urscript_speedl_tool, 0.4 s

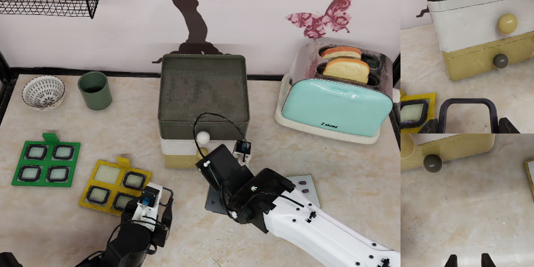R 69 743 310, -8 91 41, 97 16 -16, 23. L -80 781 317, 29 32 90, 94 6 -32, 49. Camera 867, 1 84 54, 100 -2 0

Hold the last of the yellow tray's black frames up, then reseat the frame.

speedl(in_tool([0.012, -0.004, 0.036, 0.05, 0.44, -0.18]), a=5) # right
rq_move(178) # right
speedl(in_tool([0.005, -0.118, 0.023, 0.04, -0.15, -0.08]), a=5) # left
rq_move(163) # left
